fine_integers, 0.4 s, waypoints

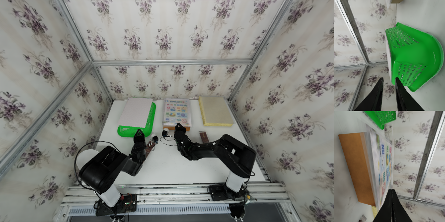R 393 -80 122, 98 -6 -19, 19 -2 98, 2. L 369 187 112, 99 10 -11, -11 4 -99, 23. Camera -40 43 786, 65 -6 -76, -10 -99 0
39278,-8021,12172,13854,12997,10774,183,36926,18651,11151,-13012,12365,-10488,2311

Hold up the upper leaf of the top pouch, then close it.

39237,-7594,10390,12999,12361,11254,0,36921,18350,11527,-12811,12360,-10881,2378
